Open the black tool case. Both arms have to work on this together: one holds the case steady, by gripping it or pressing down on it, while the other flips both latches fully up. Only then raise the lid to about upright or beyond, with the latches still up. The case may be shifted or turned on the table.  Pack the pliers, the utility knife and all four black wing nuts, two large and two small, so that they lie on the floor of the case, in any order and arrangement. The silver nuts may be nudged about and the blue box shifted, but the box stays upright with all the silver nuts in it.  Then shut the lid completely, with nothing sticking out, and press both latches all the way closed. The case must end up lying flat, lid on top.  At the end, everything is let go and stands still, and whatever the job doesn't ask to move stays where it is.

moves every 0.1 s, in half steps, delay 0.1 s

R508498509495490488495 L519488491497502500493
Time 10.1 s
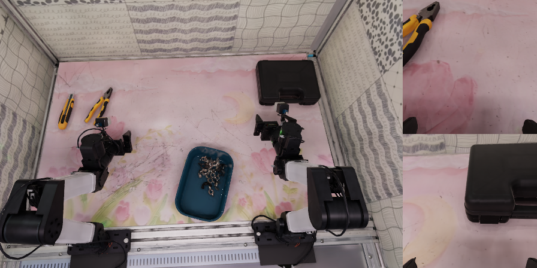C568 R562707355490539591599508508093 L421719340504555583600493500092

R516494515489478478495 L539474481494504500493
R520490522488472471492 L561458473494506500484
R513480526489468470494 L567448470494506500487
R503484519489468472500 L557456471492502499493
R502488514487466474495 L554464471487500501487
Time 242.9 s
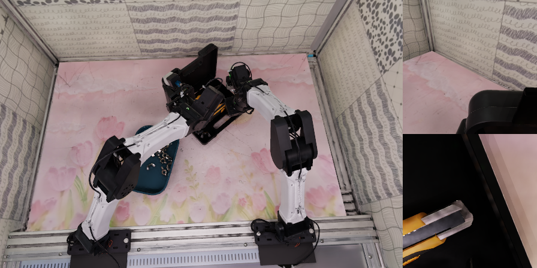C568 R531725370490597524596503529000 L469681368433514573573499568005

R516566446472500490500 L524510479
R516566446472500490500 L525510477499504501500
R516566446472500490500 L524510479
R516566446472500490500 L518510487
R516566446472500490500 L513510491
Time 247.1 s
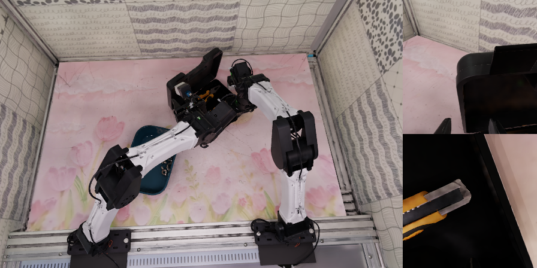C568 R534720367492598517596503529000 L480683357446529579583503556034

R552398510514498504500 L510484481495508488500
R548410506512496505500 L504482489498504489500
R538420507512494505500 L502480490499502490500
R524430509512494505500 L503478492501502492500
R515432511515494505500 L503476492501502492500
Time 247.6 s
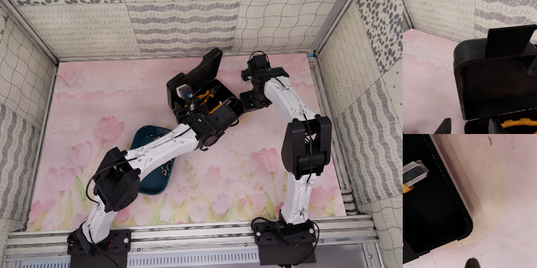C568 R546711366493598516596503527000 L482684355449534579585504553034

R512434513515494505500 L503476495502502490500
R512432513515496505500 L503478495503502492500
R515434514515498505500 L503488497
R513434515515498505500
R510434515517496507500 L503508500
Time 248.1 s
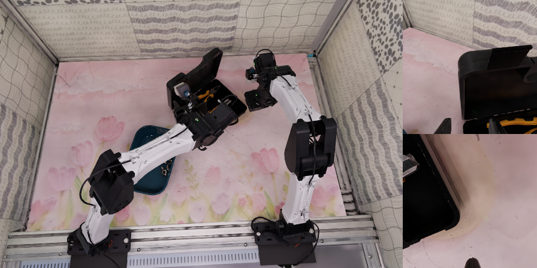C568 R549709365492598516596503528000 L482680354451535580585500552034

R510432515518496505500 L503510500
R506436516518496505500 L501510501
R500440516517498504500 L501510501
R498444515515498505500 L500510500
R498446515515498505500 L500508500
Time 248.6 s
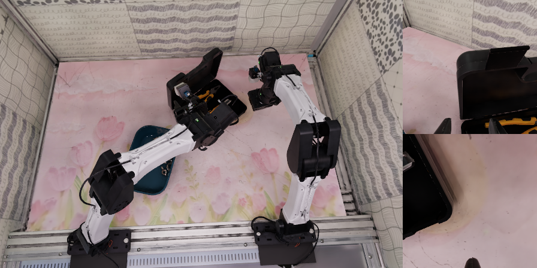C568 R551707365492598516596503529000 L482680354452535580585499552034

R496446517515498505500 L500508500
R496448517515498505500 L500506500
R498452515515498505500 L500506500
R499468511511498504500 L500506500
R500486506506498500500 L500506500
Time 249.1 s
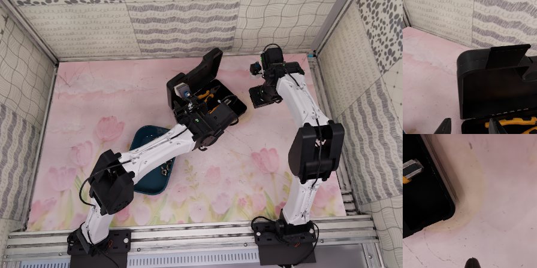C568 R551701366490597522595503529000 L482680354452535580585499552034

R498502504 L500506500
R498508504 L500506500
R498508504 L500506500
R498508504 L500506500
R498508504 L500504500
R500508503 L500506500
R500508503 L500504500
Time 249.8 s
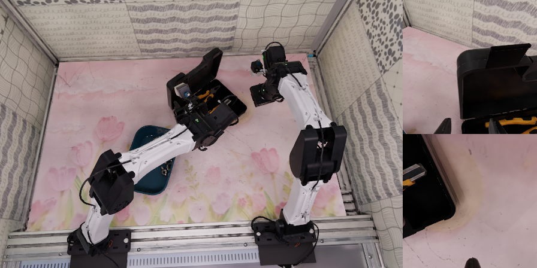C568 R551700367490597523595503530000 L482681354452535580585499552034

R501508501
R500508500
R501508499
R501508499
R503508500
R501508499
R501506499
hold
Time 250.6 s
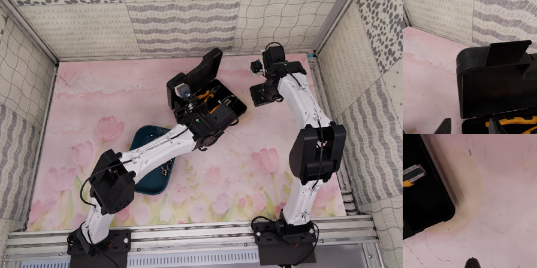C568 R551701367490597522595503530000 L482681354451535580585499552034

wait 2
R493488504509488498514 L495508494491512502500
R485478508517476493508 L489514488484526503500
R480466510525464489509 L486514481480538502495
R473456508529456485500 L492480488484544490495
R470438508535454485509 L502460496487548482495
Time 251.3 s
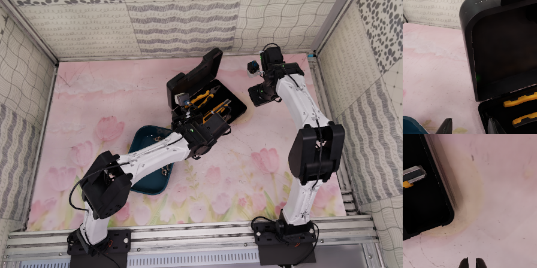C568 R549701368491596526591497542012 L478692348459543580591516538030

R471430512539452487506 L504462502487548482495
R475430514539454487509 L504478499485550486495
R475434514538452485506 L507488496482552489495
R474438513536452484509 L507488493481554490495
R471438512536452484506 L508484491482554489495
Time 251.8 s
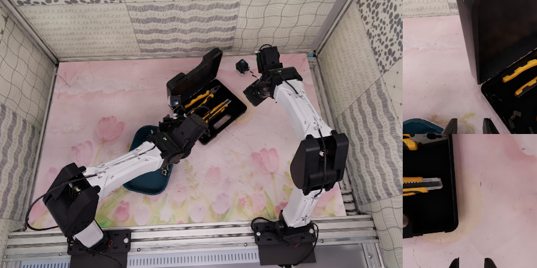C568 R544694370489591540577482562024 L474693345479556580598517514023

R471436512538452485509 L508480491484554488495
R471434512539452487506 L508482488484554490495
R471434512539452487509 L509484486484554490495
R467432511538450488507 L510486484484556490500
R461432510538448488510 L506488479482556492495
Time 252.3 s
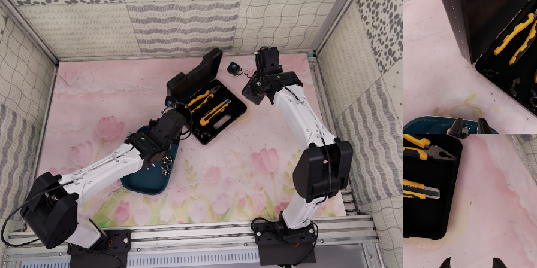C568 R540687373485584552554463575038 L471697341500570572597517484015

R460432509539448490506 L503488476482556492495
R457432506539448490509 L503490473481556493495
R459430505539448490506 L502492472479558492500
R457428506539448490509 L502492469479558492500
R457428503539446490506 L502490469479558492500
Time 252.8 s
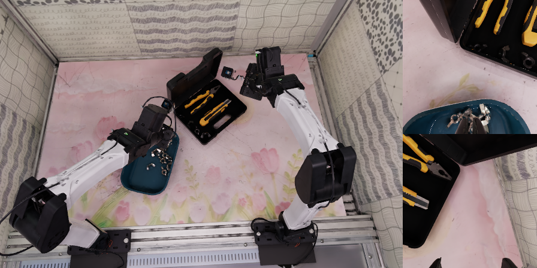C568 R535680376475575561525444579054 L466702336519583552587510452006

R457428503539446490509 L505486469482558492495
R457428500539446490506 L506482473484558490495
R459426502539448490509 L512474487492544488500
R460420503540448491507 L517474495498530489500
R460416503543448491510 L521474500502518490500
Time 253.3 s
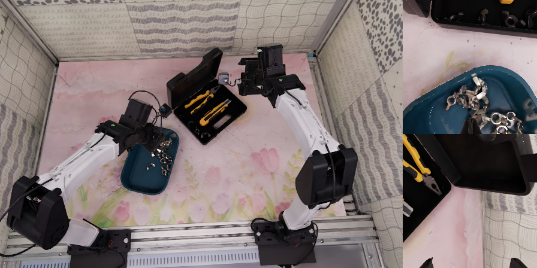C568 R529675377463568563497431573069 L462704331529589534572503431000

R459410505543446491506 L521472506504512489500
R460414506543446491509 L519468513506508489500
R461420508543446491506 L518468514508506488500
R461442513536454492507 L515472514508504491500
R459464517529460493500 L509482510506502492500
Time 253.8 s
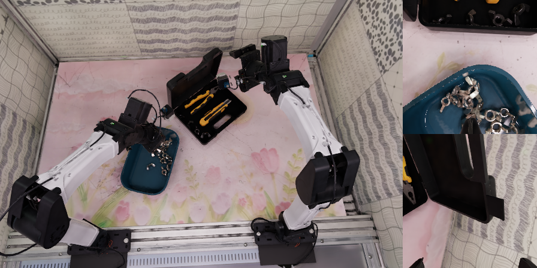C568 R524665379450559563475420554081 L464703330533589532569501428000

R465478515520470496500 L505484509506500495500
R471488512513480499500 L502488509504500496500
R474488510510488502500 L501490507
R475486511508492503500 L500490506
R477486513507492505500 L500494503
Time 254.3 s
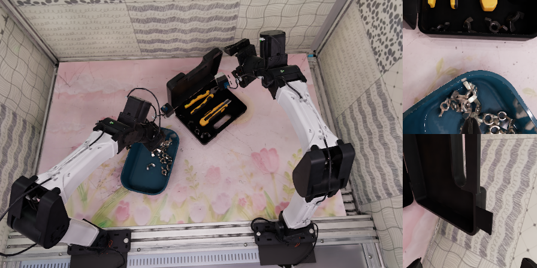C568 R521664383445556561465417544084 L465701331535587533569500427000

R474486513507494505500 L499494501
R474488513507494505500 L500496500
R474488510507494505500 L500496500
R480486507507496505500 L500496500
R486482505507496505500
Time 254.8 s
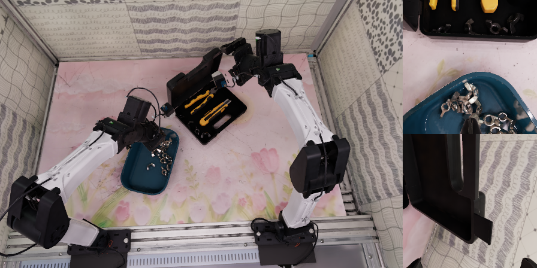C568 R518666385444556561465417543084 L465701332536587533569500427000

R489480502507496505500
R489480502504496504500
R489482502504496504500
R490482501504496504500
R490490498
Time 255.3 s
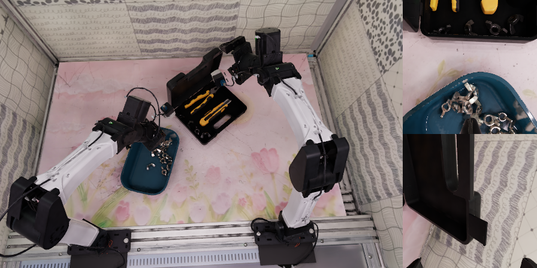C568 R518664385443555562465416542084 L465701332536587534569500427000

R490492498
R493494498
R496494498
R497496500
hold
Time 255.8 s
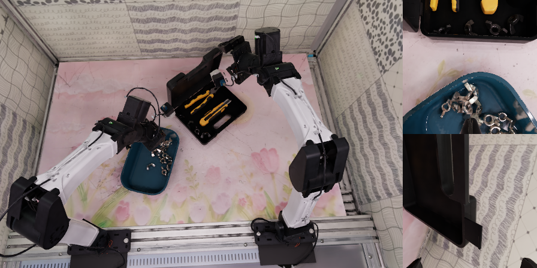C568 R516664385441554561465416541084 L465701332536587534569500427000

hold
R489508512
R480520523
R470532535
R468542539
R468542542
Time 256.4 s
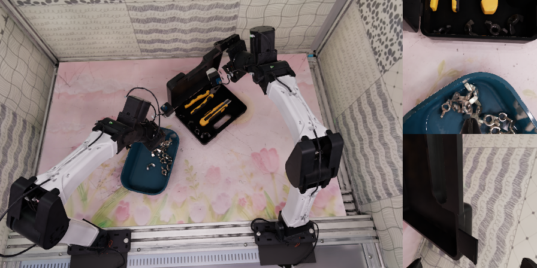C568 R511667389439553560465415540084 L465701332536587534569500427000

R470534545501506499500
R479524537501508499491
R491520529501508499491
R502516517501508499480
R511512512503506497485
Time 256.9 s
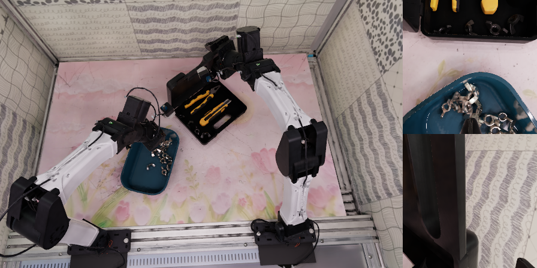C568 R506672394439552559466415540068 L465701332536587534569500427000

R512512508502506496477
R514518504499506496484
R514524501499506496477
R516526500496506496485
R516526500496506496492
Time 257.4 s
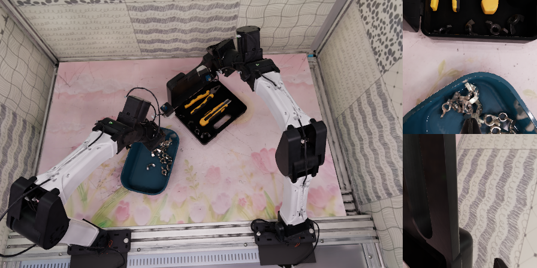C568 R505672395439551560467414539035 L465701332536587534569500427000

R514516501499506496500
R514516501499506496500
R516518500497506497500
R516518500496506496500
R529514482499506499500
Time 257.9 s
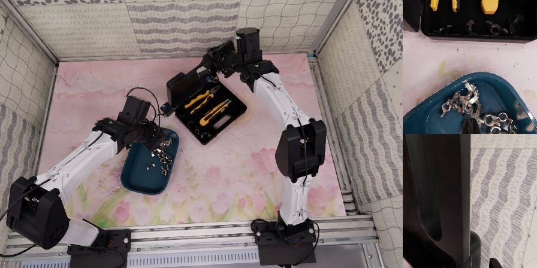C568 R506673395439552561466414539031 L465701332536587534569500427000

R542506466504504502500
R556510443504502504507
R562512434504500504507
R544504456504498504500
R544502456507498505500
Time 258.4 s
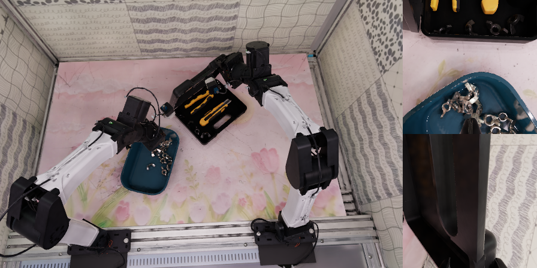C568 R515677385440550563469413539038 L465701332536587534569500427000

R545504452511498506500
R539502457510498505500
R539506457510496505506
R538508458512494505506
R531504462512494505500
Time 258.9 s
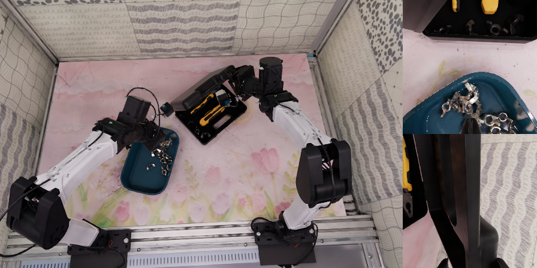C568 R522682378440547564472412538042 L465701332536587534569500427000

R532510461511494504500
R531512462511494504500
R522508465510494502500
R522508467511492501505
R520504471515492502505
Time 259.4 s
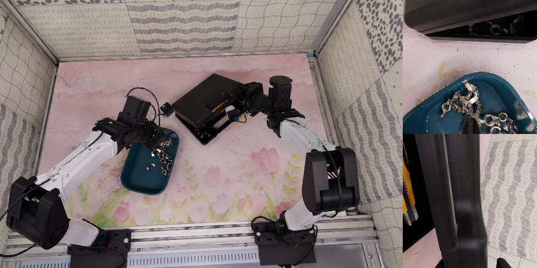C568 R530693369440549564473413541045 L465701332536587534569500427000

R516494478515492502500
R514512480514492501505
R512520484515492502500
R509514486514492501500
R508528491511492501500 L518502524
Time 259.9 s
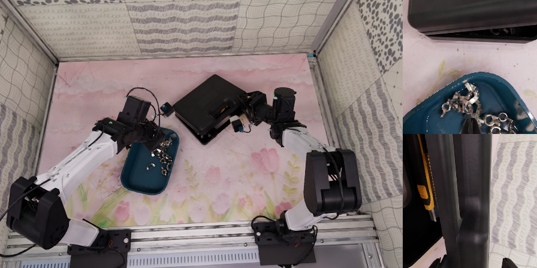C568 R535701364440548564472413540052 L465701332536587534569500427000

R502536496511492501500 L538504546
R502544496508494501507 L553510566
R502538496508494501507 L557528564
R500522500510494502500 L556534560494498502500
R500506503510494502500 L539530541494498502500
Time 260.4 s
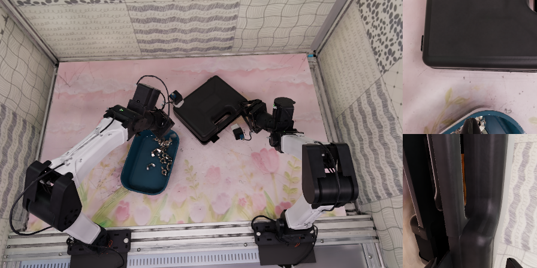C568 R536710362440548564472412539059 L474699345537586536568502427000

R501508501510494502500 L539526541494498502500
R504512499508494501500 L543526545494498502500
R506520495508494501500 L553528560494498502500
R506514495506494500500 L540536539491498505500
R518508481506494500500 L536550535488498505500
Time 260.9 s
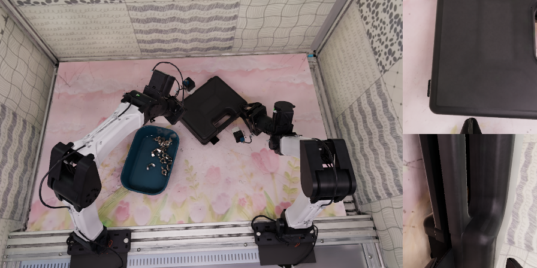C568 R537714361440548564472412538059 L484699357538584539568503427000

R529498469506494500500 L535560533488498505500
R530496465499496496492 L529566527490498504500
R520486469494498490492 L516576510488498505500
R507478478485498484476 L505572493490498506500
R508488479476502479481 L502564493493498504500
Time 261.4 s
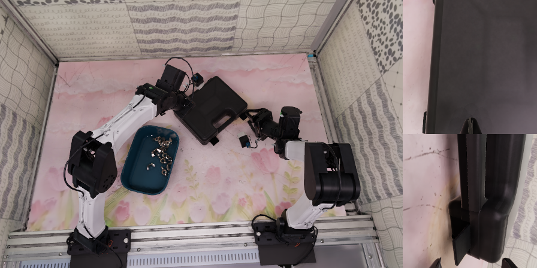C568 R543714357442550564469414540042 L488705362537586537569502427000

R508498485468506475472 L495572483488498508500
R505504485465506475482 L489582472481498512500
R504508483470506478491 L489576472481498512500
R504510483471506480494 L486578469479498513500
R504508486473506481494 L485576465477498513500
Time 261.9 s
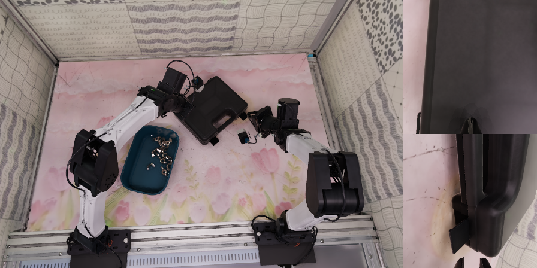C568 R543713356451565558462424553014 L487709362535587535569502428000

R499500493477504483500 L484576464477498513500
R500498494480504483500 L484576464477498513500
R501504492480504486500 L484574464478498514500
R502508490482502489500 L484574464478498514500
R499508493477504486492 L484574464477500513500
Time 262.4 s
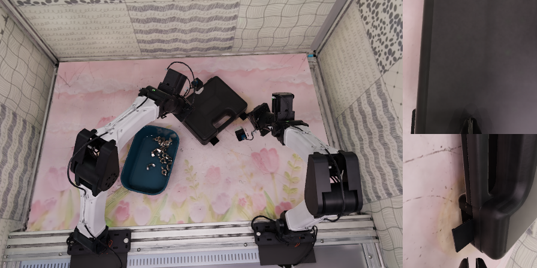C568 R543712357460575552457434561009 L487710361534588533569501428000

R495510497470506481492 L484574464477500513500
R492512499469508480500 L484574464477500513500
R498516491474506486500 L484574464477500513500
R507522481478506490500 L484574464478500514500
R510522478482504495500 L484574464478500514500
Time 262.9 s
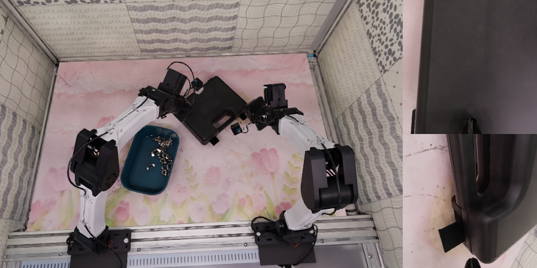C568 R541711359468583546453444568000 L487710361534588533569501428000

R505516485486502496500 L484574464478498514500
R501512489490502498500 L484574464477500513500
R501510492490500498500 L484574464477500513500
R500506494493500498500 L484572464477500513500
R499502496 L484574464477500513500
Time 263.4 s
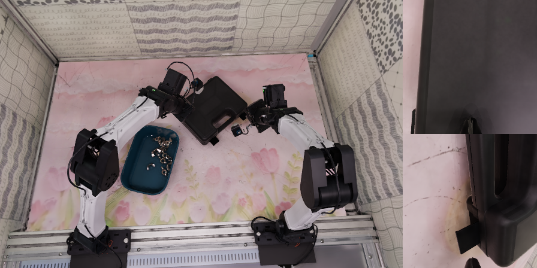C568 R542713357470586542453448572000 L487710361534588533569501428000

L484574464477500513500
L484574464477500513500
L484574464478500514500
L484574464478500514500
L484574464478500514500
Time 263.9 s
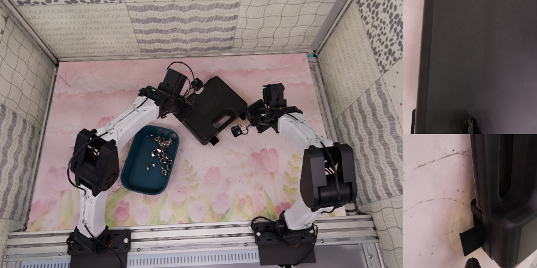C568 R542714356470586541453449572000 L487710361534588533569501428000

L484572464477500513500
L484574464477500513500
L484572464477500513500
L484572464477500513500
L484572464477500513500
L484572464478500514500
L484574464478500514500
L484574464478500514500
L484574464477500513500
L484574464477500513500
L485572462477500513500
L484572464477500513500
R497512503 L484572464477500513500
R496526501 L484574464477500513500
R493542501 L484574464478500514500
R495560497 L484574464478500514500
R495568497494502500500 L484574464478500514500
R493562501494504500500 L484572464477500513500
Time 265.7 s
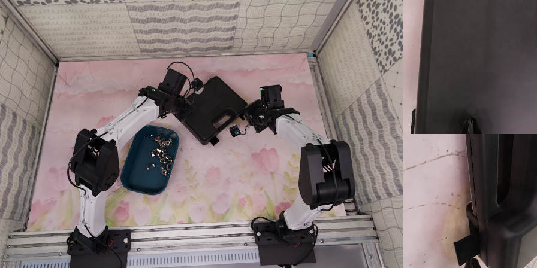C568 R540718358469585542452448571000 L487710361534588533569501428000

R488546511 L484574464477500513500
R482538513494504500500 L485572462477500513500
R479530516494502500500 L484574464477500513500
R473520521 L484574464477500513500
R473512521 L484574464477500513500
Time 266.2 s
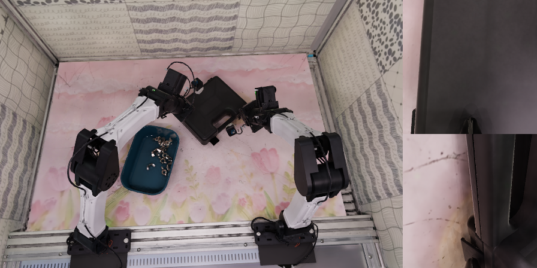C568 R538722361471586542453449572000 L487710361534588534569501428000

R472498522 L484574464478500514500
R472490525502500506500 L484574464477500513500
R469488528507500507500 L484574464477500513500
R467486529508498509500 L484574464477500513500
R467486529508496509500 L484574464477500513500
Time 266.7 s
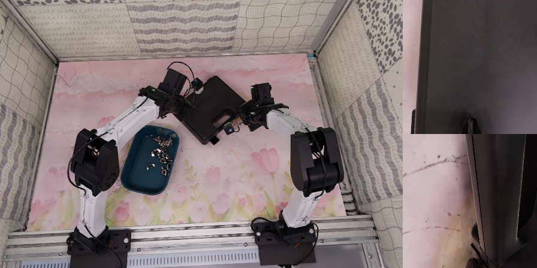C568 R538723361474589538453454575000 L487710361533588534569501428000

R482486510509496510500 L485574462477500513500
R499484493509496510500 L485572462477500513500
R497472463509496510500 L485574462477500513500
R493458437508496509500 L485570465478500511500
R492460448507496507500 L486570467478500511500
